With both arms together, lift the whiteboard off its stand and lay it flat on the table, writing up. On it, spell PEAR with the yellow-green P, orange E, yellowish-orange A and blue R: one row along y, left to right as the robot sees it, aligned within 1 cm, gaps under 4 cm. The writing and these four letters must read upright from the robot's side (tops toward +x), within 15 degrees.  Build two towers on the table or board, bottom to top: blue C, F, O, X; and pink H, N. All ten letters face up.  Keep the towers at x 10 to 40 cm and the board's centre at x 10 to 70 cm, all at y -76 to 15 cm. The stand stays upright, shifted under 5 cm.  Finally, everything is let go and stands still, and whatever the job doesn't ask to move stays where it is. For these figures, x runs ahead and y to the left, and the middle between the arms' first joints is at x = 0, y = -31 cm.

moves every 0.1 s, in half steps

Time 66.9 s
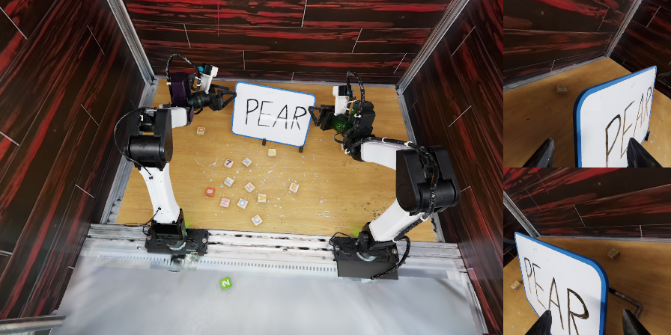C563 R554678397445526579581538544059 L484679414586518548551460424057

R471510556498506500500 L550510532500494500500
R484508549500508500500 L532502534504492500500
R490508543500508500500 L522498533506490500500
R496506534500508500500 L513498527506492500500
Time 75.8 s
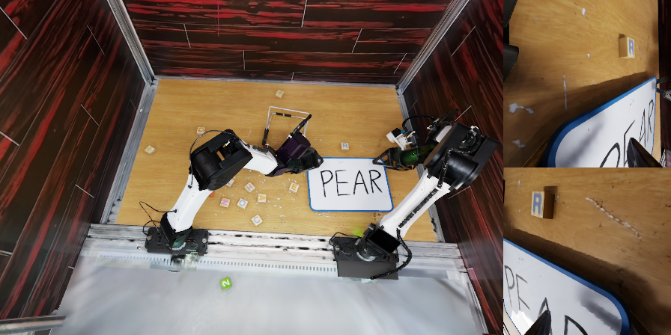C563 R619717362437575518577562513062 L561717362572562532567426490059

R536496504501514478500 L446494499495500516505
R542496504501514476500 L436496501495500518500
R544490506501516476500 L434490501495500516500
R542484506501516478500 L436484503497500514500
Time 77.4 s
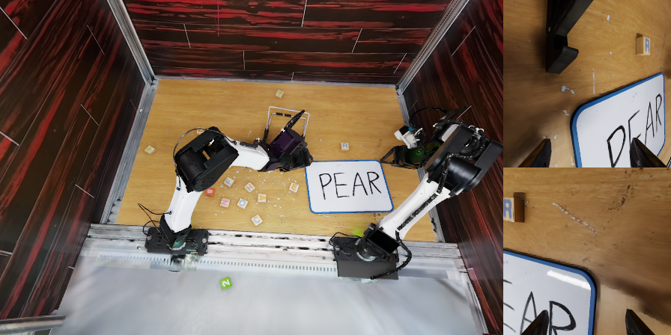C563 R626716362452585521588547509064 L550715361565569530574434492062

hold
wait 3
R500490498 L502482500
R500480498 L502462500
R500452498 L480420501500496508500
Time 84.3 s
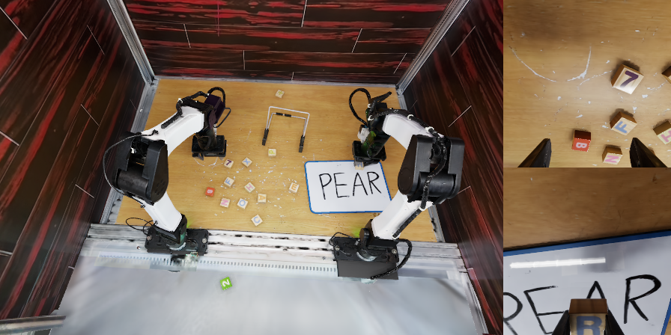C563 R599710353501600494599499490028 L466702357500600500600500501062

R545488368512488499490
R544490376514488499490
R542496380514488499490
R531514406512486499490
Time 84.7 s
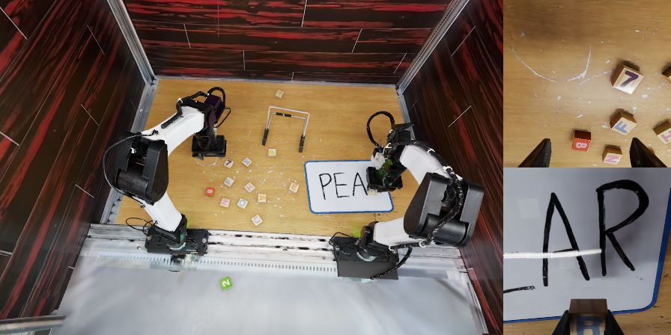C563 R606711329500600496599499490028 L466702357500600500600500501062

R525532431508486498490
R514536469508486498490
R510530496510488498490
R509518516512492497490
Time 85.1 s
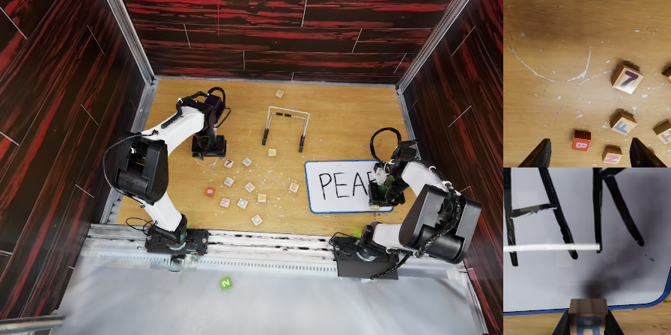C563 R607717321500600495600500494028 L466702357500600500600500501062

R509514518512494497490
R509512514510496498490
R506508508508496498490
R506504508508498498490
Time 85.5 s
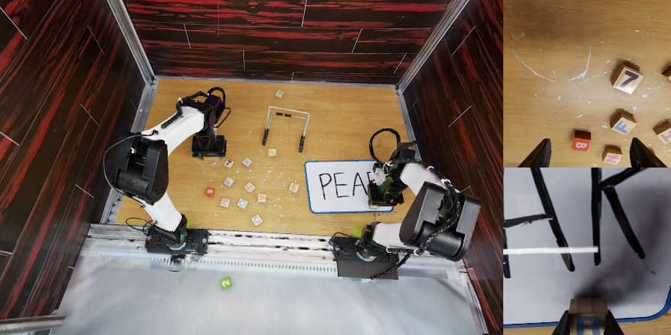C563 R608719322501600497600499495028 L466702357500600500600500501062

R504502508506498498490
R504502506
R504500504
R502498504
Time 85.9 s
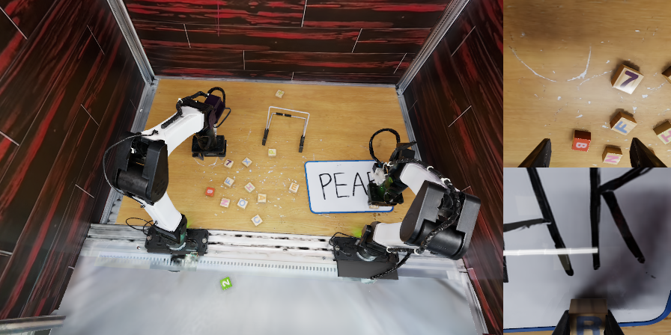C563 R608720323501600498600499495028 L466702357500600500600500501062

R502498504
R502498504
R502498504
R502498504
R502498502
R502498502
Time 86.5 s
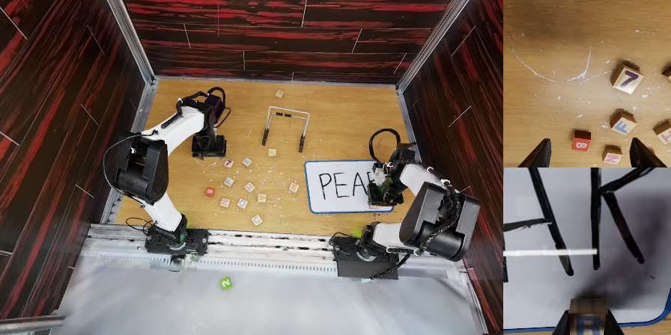C563 R608720323501600499600499496028 L466702357500600500600500501062

R502498502
hold
hold
hold
R500498500500500500522
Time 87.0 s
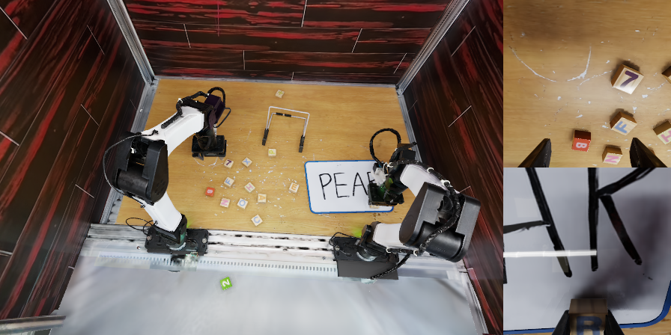C563 R608720323502600500600498496029 L466702357500600500600500501062

R500498500500500500522
R500498500500500500520
hold
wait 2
R500482500
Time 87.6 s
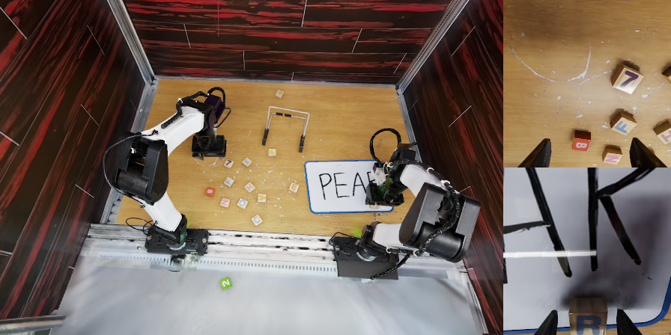C563 R608720323502600500600498496049 L466702357500600500600500501062

R500464500
R481430513502490502500
R461408528504482502500
R416428546502464504500
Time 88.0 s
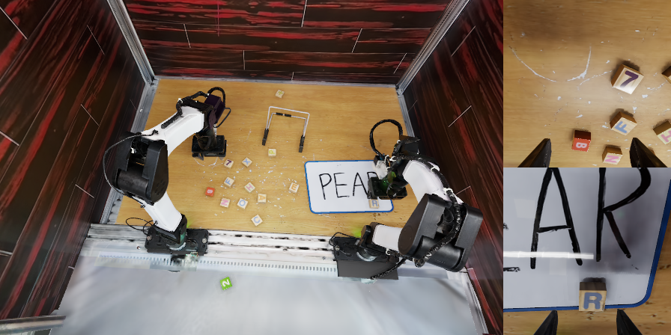C563 R605709327503600504600497504049 L466702357500600500600500501062

R383460556500452506500
R361492561498444508500
R359502569500442510500
R358502585506438510500
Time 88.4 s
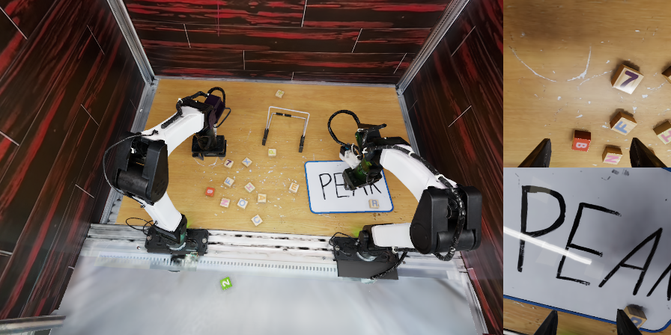C563 R584707335499600502592500539049 L466702357500600500600500501062

R355498597511434511500
R351498602515428513500
R349500600515422513500
R347500596513418515500
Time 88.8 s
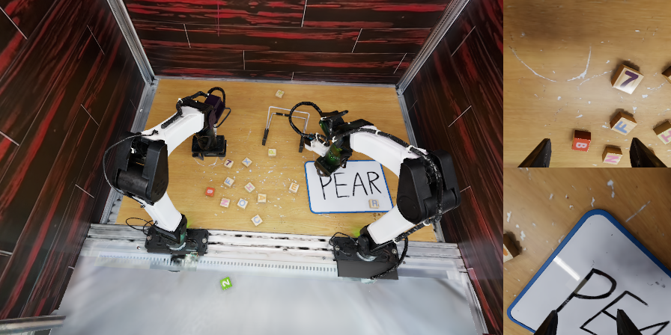C563 R561707350494600505570500571049 L466702357500600500600500501062

R346502594511416515500
R352502587511422513500
R360504577509426514500
R375506564507434512500
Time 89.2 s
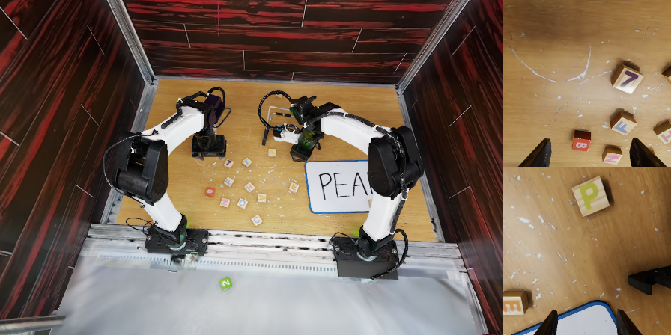C563 R539706366486599508538498592049 L466702357500600500600500501062

R387510554502440510500
R406518539498452506500
R415524528496458504500
R439536513494468504500
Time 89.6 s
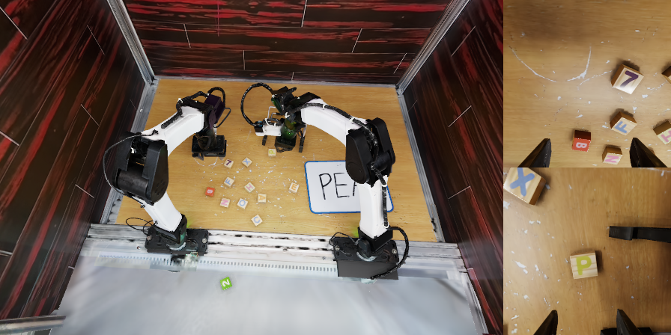C563 R525707375481598508515495599049 L466702357500600500600500501062

R454544504494476502500
R474544495494486502500
R478538495494492502500
R480526495496494504500
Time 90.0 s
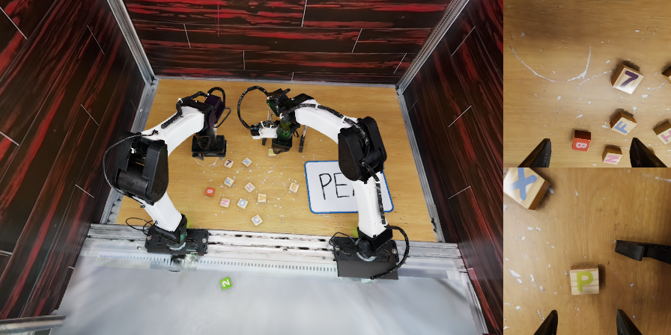C563 R523711375482598505509497600049 L466702357500600500600500501062

R480522495496496504500
R482522495496496504500
R482522493496496504500
R482522493494496504500
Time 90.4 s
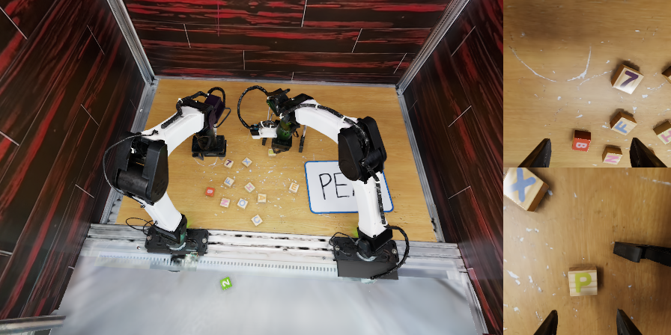C563 R522711375481598506509496600049 L466702357500600500600500501062

R484522491494496502500
R486522491494498502500
R490514495
R494502500
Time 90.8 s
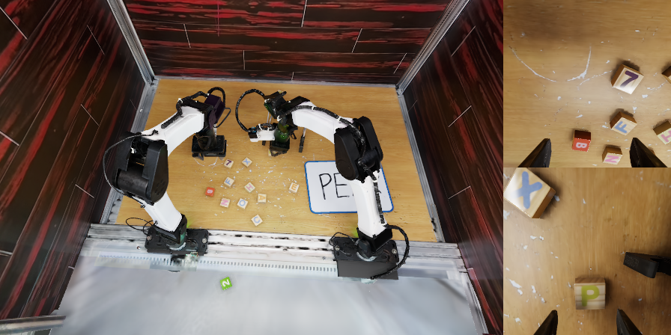C563 R520714374480598503507499600049 L466702357500600500600500501062

hold
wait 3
R498512504
R494524506
R494534506
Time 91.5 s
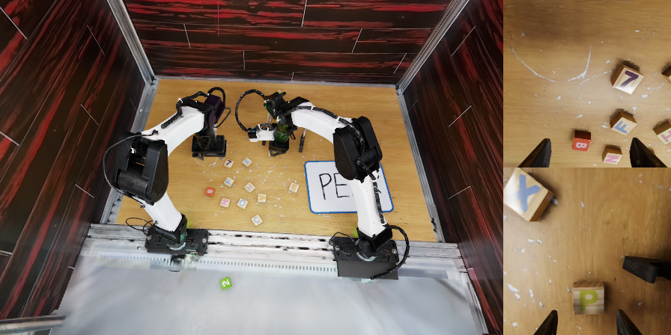C563 R520716375479598503507499600049 L466702357500600500600500501062

R494536504
R496530502
R498526500
R500520498
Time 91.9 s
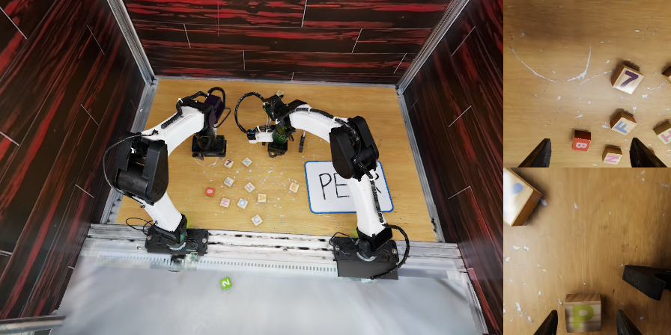C563 R519719376479598504507498600049 L466702357500600500600500501062

R502516496
R502512494
R504510492
R504510492
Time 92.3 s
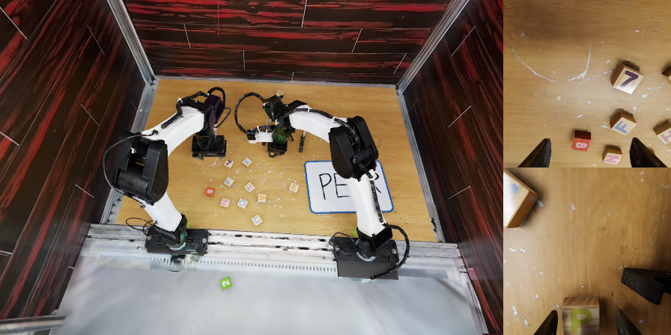C563 R519720376479598504507498600049 L466702357500600500600500501062

R504510492
R502508494
R500504496
R500504498
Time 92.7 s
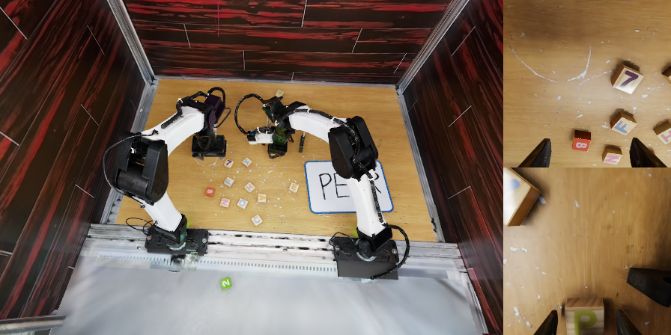C563 R519721375479598503507498600049 L466702357500600500600500501062

hold
hold
R502502500500500498460
R502500500502500498460
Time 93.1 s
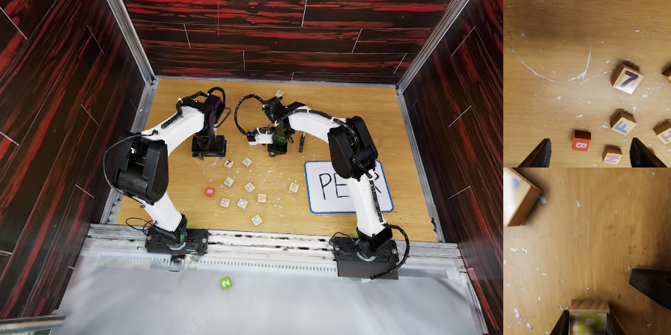C563 R519721375479598503508499600030 L466702357500600500600500501062

R502498500502500498470
R502498500502500500471
R502498500502500498471
R502498500502500498471
R502478500
R502458500
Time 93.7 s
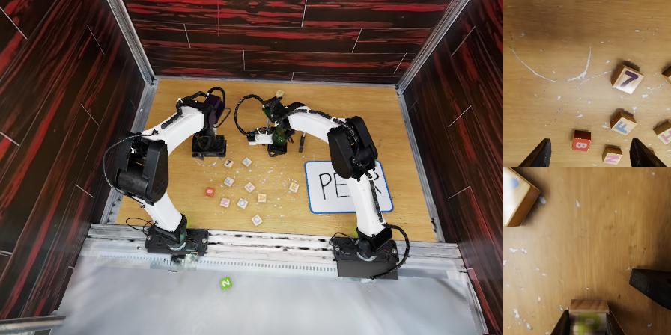C563 R519721375480598503508499600029 L466702357500600500600500501062

R521420481500518498490
R540382464500536496490
R575386432500566496490
R600408409502586496490
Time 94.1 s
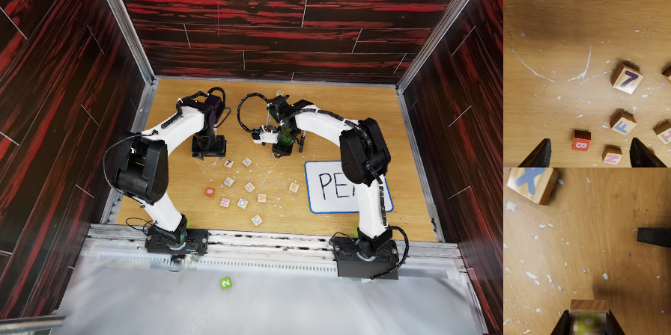C563 R526712366484599503526501597029 L466702357500600500600500501062

R621450390502608496490
R621478396506622496490
R617486406512632499490
R614484414518636503490
